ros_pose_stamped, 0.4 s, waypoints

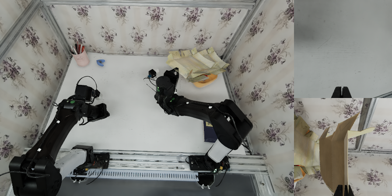R 396 -128 247, 89 -45 -1, 2 3 100, 2. L 208 218 111, 27 -41 -87, 10 -89 45, 0. Camera -118 15 832, 51 0 -86, 2 -100 1
right_pose: {position: {x: 0.3964, y: -0.1280, z: 0.2474}, orientation: {x: 0.598, y: 0.383, z: 0.357, w: 0.607}}
right_gripper: {position: 0.0017}
left_pose: {position: {x: 0.2085, y: 0.2182, z: 0.1111}, orientation: {x: 0.964, y: 0.079, z: 0.123, w: 0.222}}
left_gripper: {position: 0.0000}

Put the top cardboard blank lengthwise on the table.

right_pose: {position: {x: 0.2875, y: -0.0703, z: 0.2409}, orientation: {x: 0.519, y: 0.478, z: 0.475, w: 0.526}}
right_gripper: {position: 0.0000}
left_pose: {position: {x: 0.2085, y: 0.2182, z: 0.1112}, orientation: {x: 0.964, y: 0.080, z: 0.124, w: 0.222}}
